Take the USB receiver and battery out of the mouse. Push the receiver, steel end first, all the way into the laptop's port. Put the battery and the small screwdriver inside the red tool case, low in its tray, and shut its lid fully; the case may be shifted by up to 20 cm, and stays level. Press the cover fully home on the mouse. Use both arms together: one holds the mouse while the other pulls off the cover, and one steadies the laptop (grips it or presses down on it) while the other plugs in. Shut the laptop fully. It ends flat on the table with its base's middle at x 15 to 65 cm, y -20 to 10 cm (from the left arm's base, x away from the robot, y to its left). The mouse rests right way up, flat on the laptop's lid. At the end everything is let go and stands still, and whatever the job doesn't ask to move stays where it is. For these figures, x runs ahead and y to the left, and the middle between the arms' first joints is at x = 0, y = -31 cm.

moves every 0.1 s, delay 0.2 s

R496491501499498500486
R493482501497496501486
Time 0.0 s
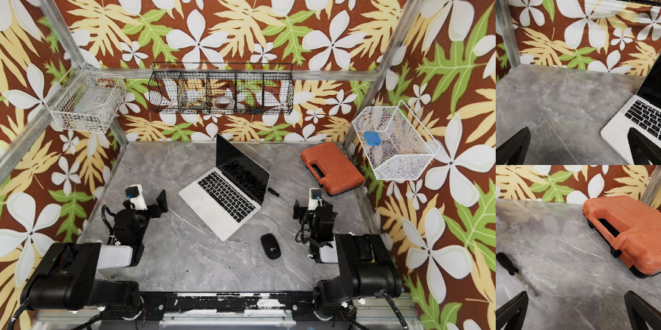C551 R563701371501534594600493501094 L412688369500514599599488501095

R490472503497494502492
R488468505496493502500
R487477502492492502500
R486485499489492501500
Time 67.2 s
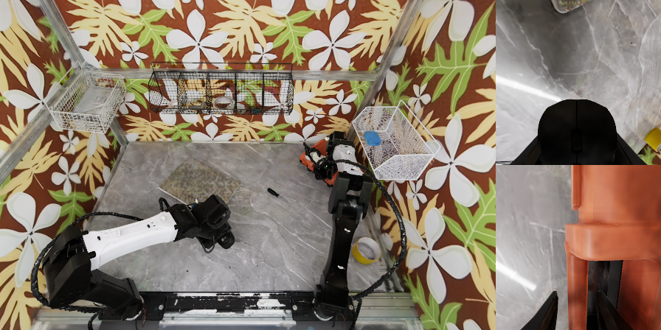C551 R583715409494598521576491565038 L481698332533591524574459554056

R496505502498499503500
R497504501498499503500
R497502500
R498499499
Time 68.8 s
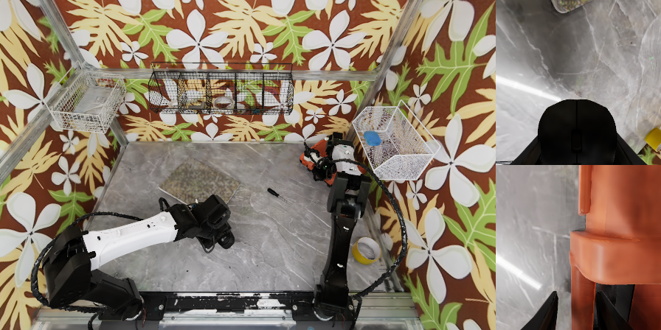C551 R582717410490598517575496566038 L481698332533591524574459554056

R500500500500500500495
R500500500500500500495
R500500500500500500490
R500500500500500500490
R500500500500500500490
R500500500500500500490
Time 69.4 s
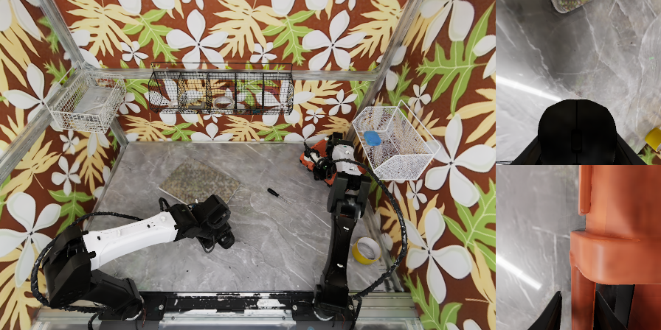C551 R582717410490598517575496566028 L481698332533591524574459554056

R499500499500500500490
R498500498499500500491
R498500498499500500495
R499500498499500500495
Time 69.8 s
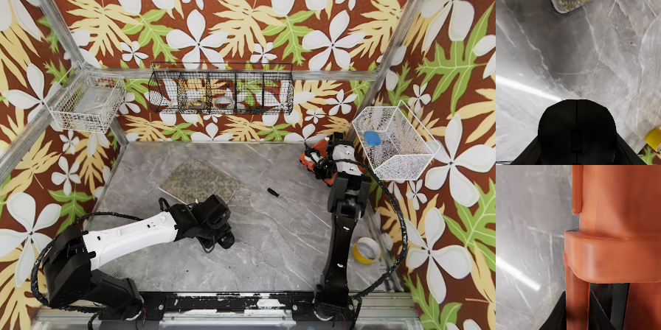C551 R583717410490598519576495565018 L481698332533591524574459554056

R499500498499500500495
R500500499500500500505
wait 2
R489500499499504500500
R478500499499508500500
R468500499499511501500
R460500499499514501500
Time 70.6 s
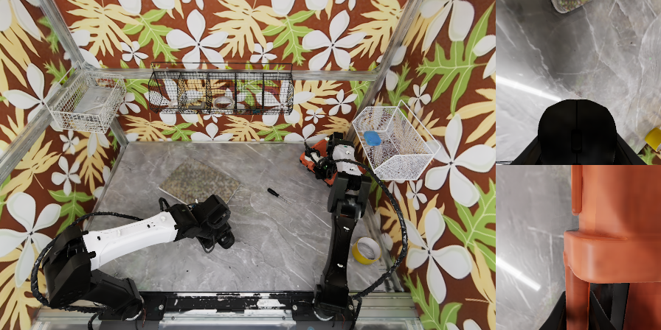C551 R583717410490598519576495565018 L481698332533591524574459554056

R456499500499514502500
R456499501499514502500
R457499500500514502500
R458499500500515502500
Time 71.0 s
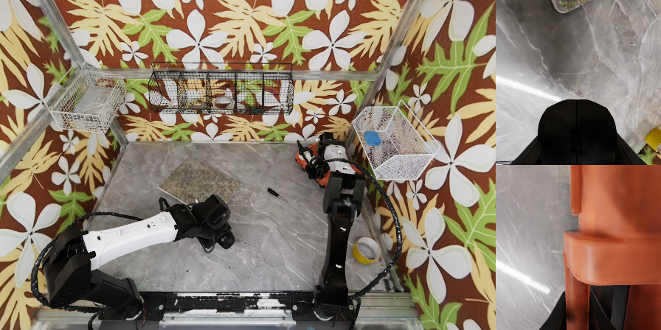C551 R574717410492598518583496555018 L481698332533591524574459554056

R458499500500515502500
R458498501500515502500
R460498500500515502500
R464498500501513502500
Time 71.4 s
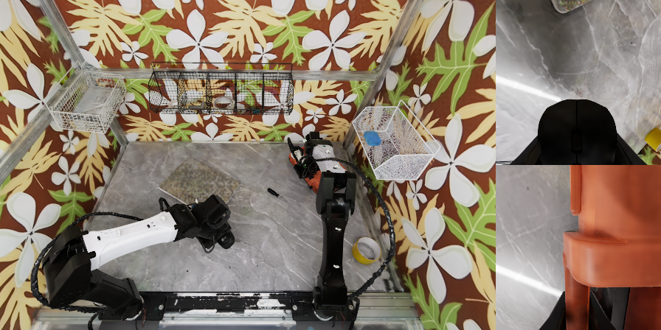C551 R563717411494598519590497544018 L481698332533591524574459554056

R469498501501512502500
R479498501501509501500
R482498502501508501500
R484498502502507501500
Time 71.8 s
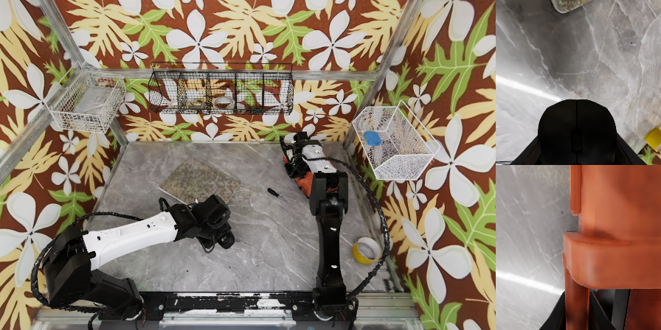C551 R554717410495598519594498534018 L481698332533591524574459554056

R484498503502506501500
R484498503502506501500
R484497503502506501500
R484498503502505501500
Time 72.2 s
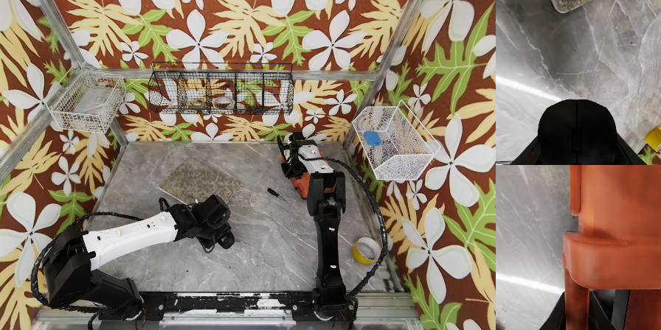C551 R551717410496598519596498530018 L481698332533591524574459554056

R484497504502505501500
R487498504502504500500
R489497504502503500500
R492497504
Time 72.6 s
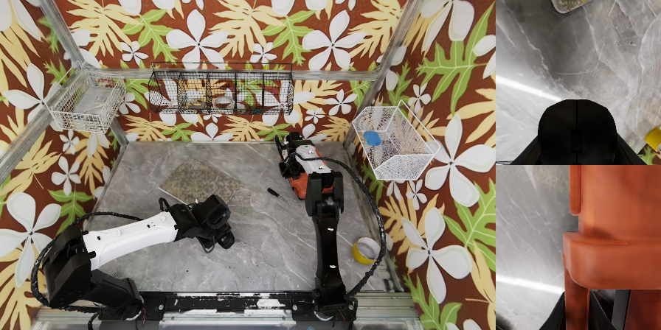C551 R548717410496598519597499526018 L481698332533591524574459554056

R493497505
R493497505
R493497505
R494497505
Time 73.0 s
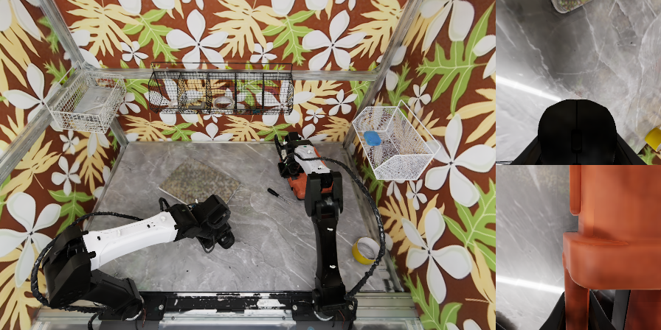C551 R547717410497598518597499525018 L481698332533591524574459554056

R496497504
R498498504
R500498504
R500498504
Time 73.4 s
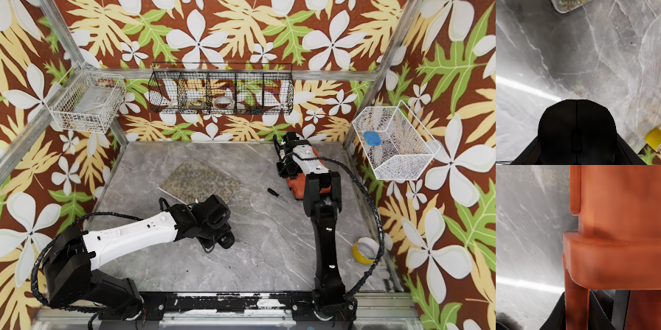C551 R546717410497598518597499523018 L481698332533591524574459554056

R500498504
R500498504
R500498504
R500498504
R500498504
R500498504
R500498504
R500498504
R500498504
R500498503
R500498503
R500498503
R500498503
R500498503
R500498503502499500517
R500498503502499500517
R501499499500500500511
R504502491495501500500
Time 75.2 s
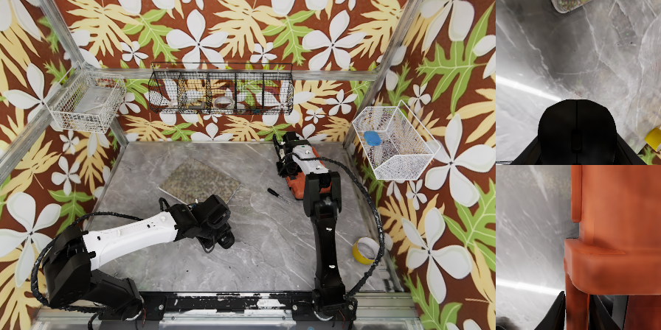C551 R545717412496597522597498524029 L481698332533591524574459554056

R505502488494501500500
R505503488494501500500
R504504489495500500500
R502503491497499500500
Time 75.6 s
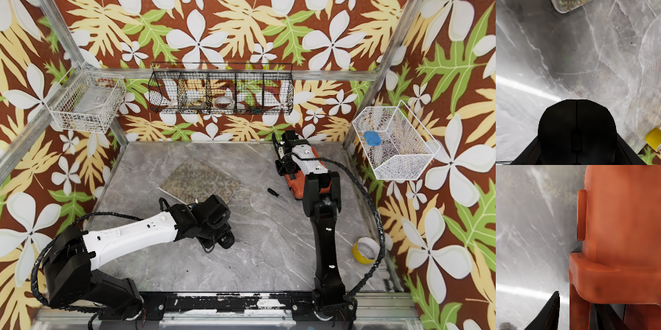C551 R544716413496597524597498525034 L481698332533591524574459554056

R501502495502494499500
R501501497507489499500
R500496502513484499500
R499488511519481499500
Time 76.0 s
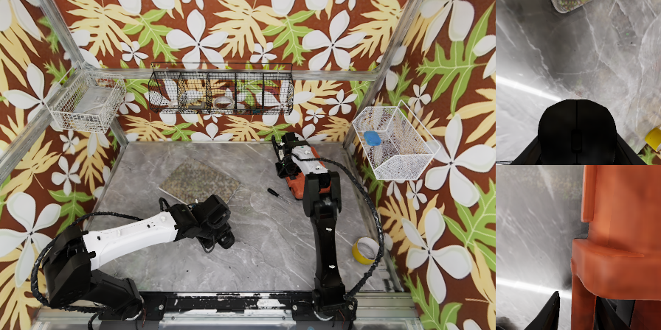C551 R545719410496598520596498528034 L481698332533591524574459554056

R499489514521479499500
R499491515521479499500
R498492514516484500500
R497493514512489501500
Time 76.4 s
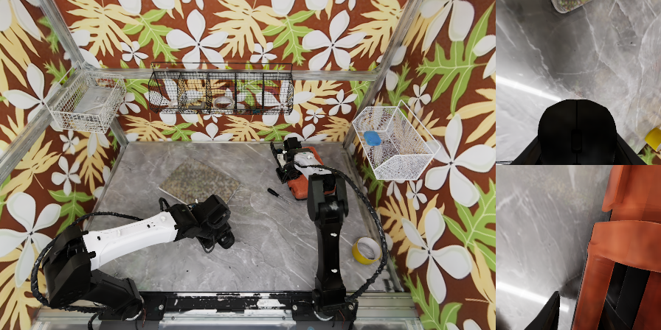C551 R545718408493595531590492543034 L481698332533591524574459554056

R496493515509492502500
R495494514508494502500
R495494513507495503500
R495494513507496503500
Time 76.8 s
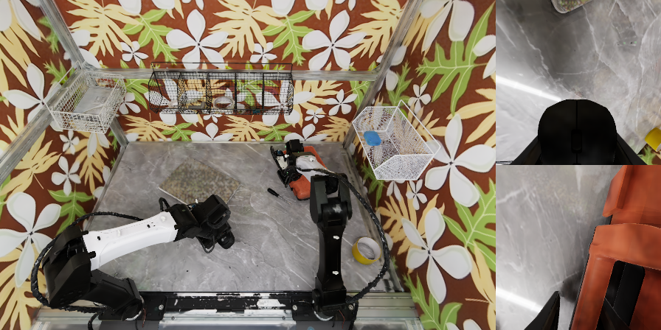C551 R545718409493593535586488549034 L481698332533591524574459554056

R495494512507496503500
R495495510506497502500
R495495507504498502500
R495496505503499502500
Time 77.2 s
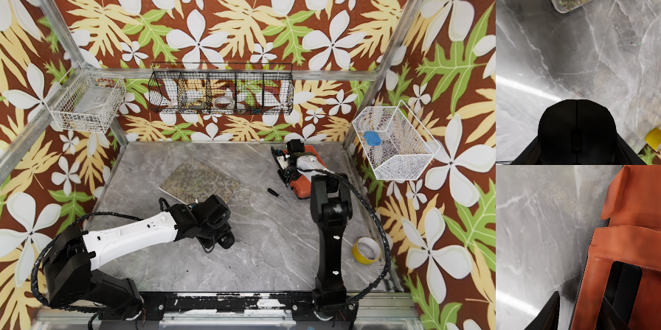C551 R545717410491592538585488551034 L481698332533591524574459554056

R496496504
R497497503
R498497502
R499498501
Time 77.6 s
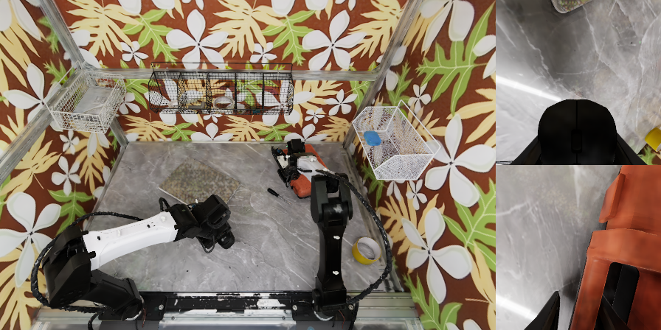C551 R545717411489591540584488552034 L481698332533591524574459554056

hold
hold
R501499500500501500495
R501499499500501500495
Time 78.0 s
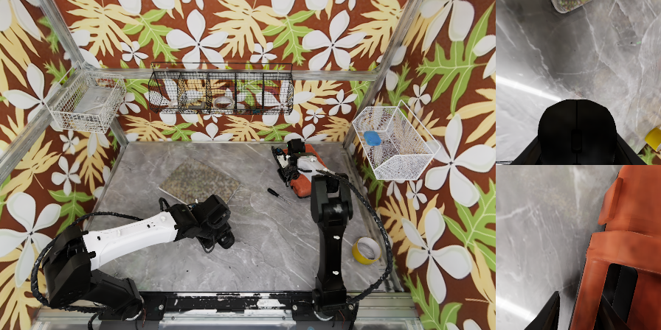C551 R545717412488591540584488552034 L481698332533591524574459554056

R500499499499501499495
R499500497499500499495
R499500497499500499495
R500500497498500499495
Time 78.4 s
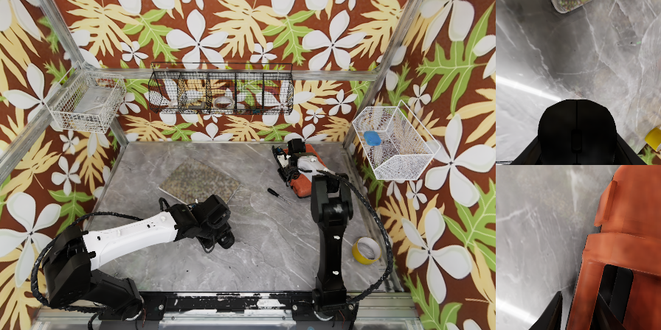C551 R545716413488590541585487552028 L481698332533591524574459554056

R500501497498500499495
R500500497498500499495
R500500497498500499495
R500500497499499499508
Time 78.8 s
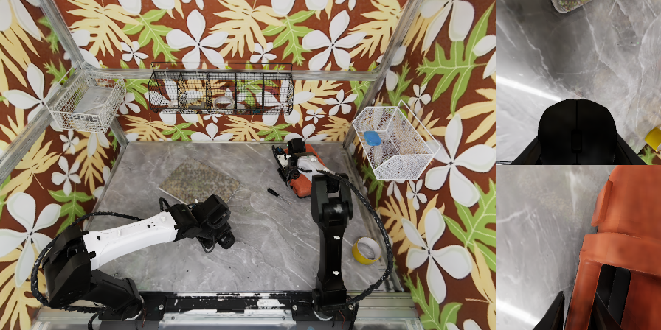C551 R545716413488590542585488551025 L481698332533591524574459554056

hold
hold
hold
R501497499
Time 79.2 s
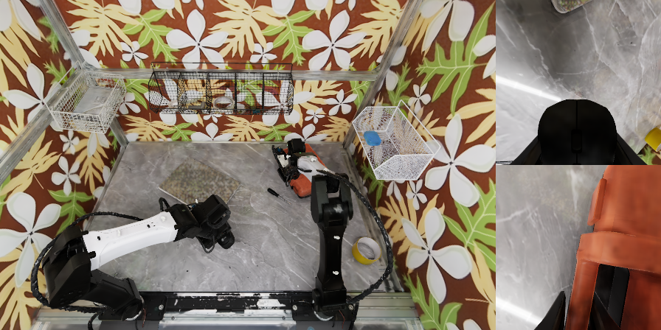C551 R545716412488590541585488551023 L481698332533591524574459554056

R501494499
R502492499
R502489501
R502486502
R503483504502500499500
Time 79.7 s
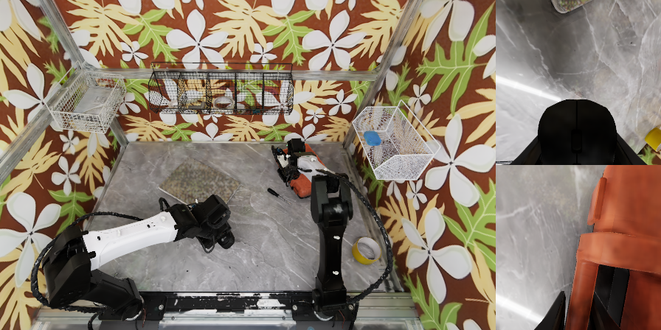C551 R545716411488591539584488552023 L481698332533591524574459554056

R503481505
R503478507504501500500
R504476509505501500500
R504474510505501500500
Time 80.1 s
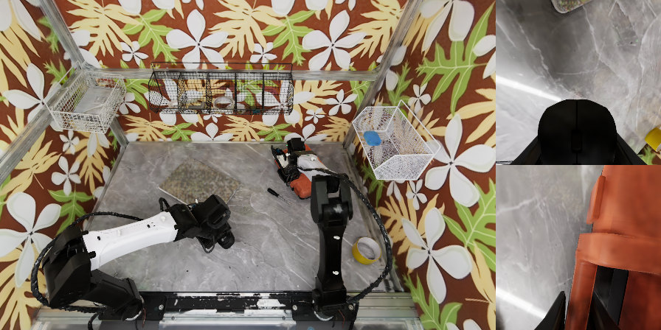C551 R544716410489593536583489554023 L481698332533591524574459554056

R504475511506501501500
R504476513507502501500
R504479514508502501500
R504479514508503501500
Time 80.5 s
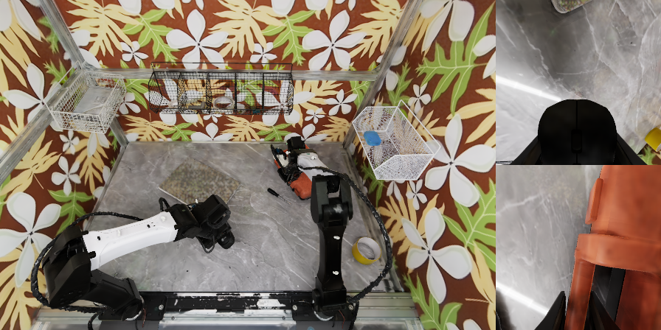C551 R545714409489593534582490556023 L481698332533591524574459554056

R504479514508503501500
R504479514508503501500
R504480513507503501500
R503481513507503501500
R503486511506502501500
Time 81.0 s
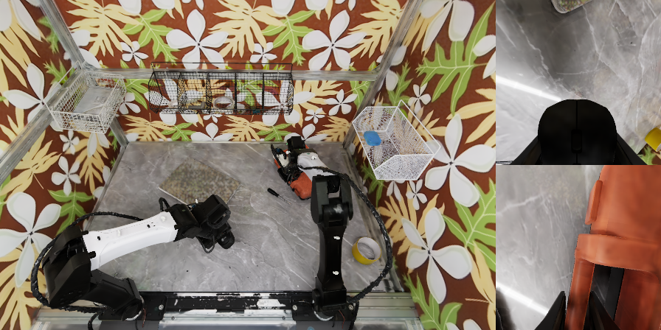C551 R544713409489593534582490556023 L481698332533591524574459554056

R504505504501502500508
R505525493494502499500
R505532489490502499500
R505532488490502499508
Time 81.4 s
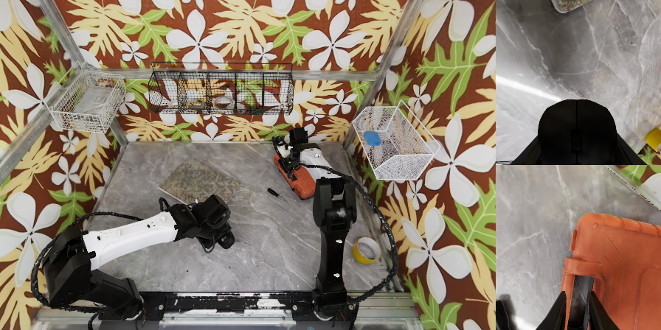C551 R543701415487587548583483554022 L481698332533591524574459554056

R504529489491501499500
R502521490493501499500
R500509493496500499508
R499501497
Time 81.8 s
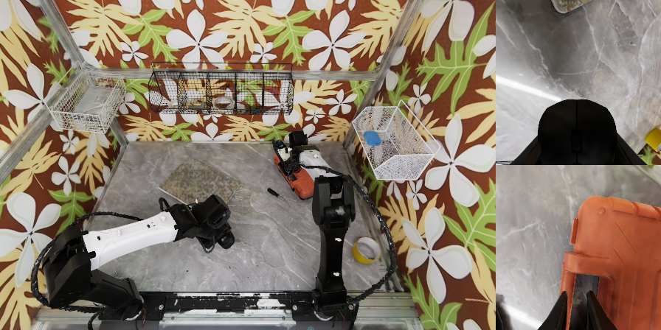C551 R545707413488590543583486553020 L481698332533591524574459554056

R499501497
R499501498499499500508
R499501498
R499501498
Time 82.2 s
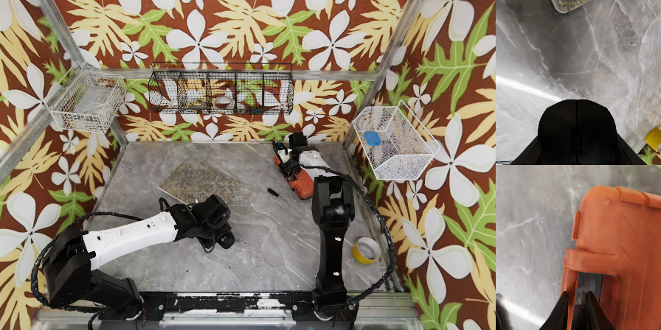C551 R545708413488590541584486553018 L481698332533591524574459554056

R499501498499500500508
R499501498
hold
R500500499499500500508
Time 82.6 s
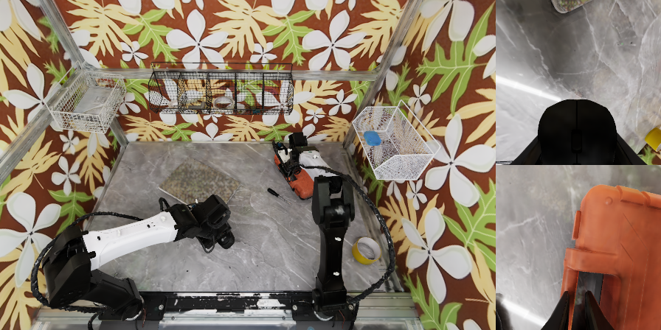C551 R545708413488590541584487553016 L481698332533591524574459554056

R501500499
hold
R500500499500500499508
hold
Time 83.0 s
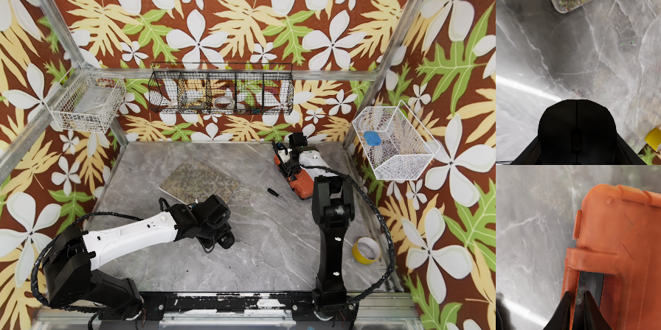C551 R545708412488590541584487553014 L481698332533591524574459554056

hold
R501500500500500500508
hold
hold
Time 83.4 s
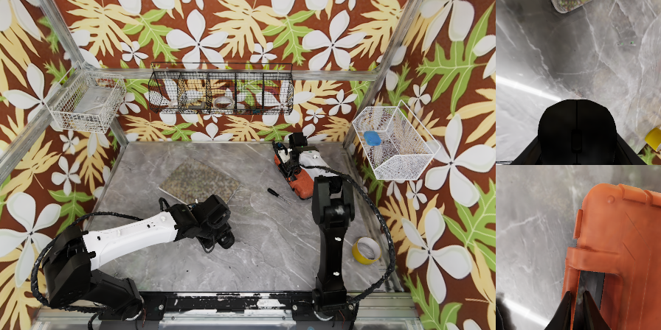C551 R545708412488591541584487554012 L481698332533591524574459554056

R500500500500500500508
hold
hold
R500500500500500500508
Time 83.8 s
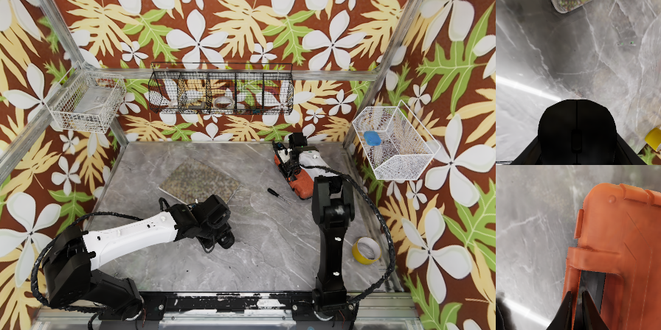C551 R545708412488591540583487554010 L481698332533591524574459554056

hold
hold
R500500501501500500508
hold
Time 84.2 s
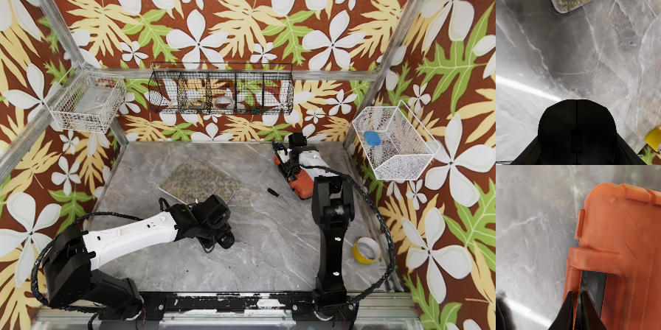C551 R544709412488591540583488554008 L481698332533591524574459554056

hold
R501500501501500500508
hold
R500498501500501502530
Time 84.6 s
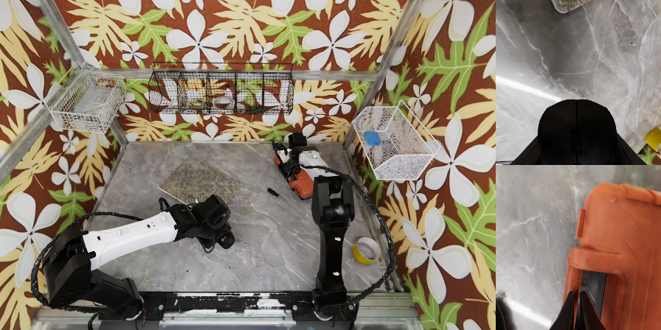C551 R544709412488591540583488554007 L481698332533591524574459554056

R499496500499502504531
R496496498497502507517
R492496495495502509500
R491494496495503511500
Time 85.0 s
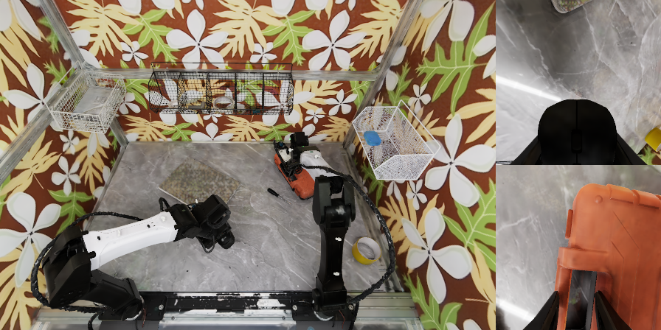C551 R546708413489590542584486552036 L481698332533591524574459554056

R491493499495504511500
R493492503497507512500
R494491507499509512500
R494493507499511512500
